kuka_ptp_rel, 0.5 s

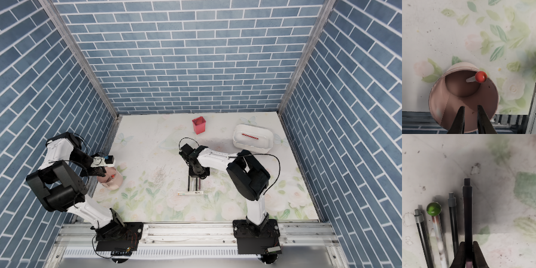R joints 47 107 71 -48 5 47, 257 -59 29, 13 0 -99, -2 -100 -1, 8. L joints 32 98 78 -82 13 116, 235 410 120, -6 -29 -95, -99 -10 9, 18. Camera -138 -86 882, 62 1 -79, -2 -100 -3

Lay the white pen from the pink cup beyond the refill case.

R: PTP_REL {A1 -0.11, A2 0.06, A3 -0.30, A4 0.53, A5 -0.14, A6 0.08}
R: GRIP(2.4)
L: GRIP(18.3)
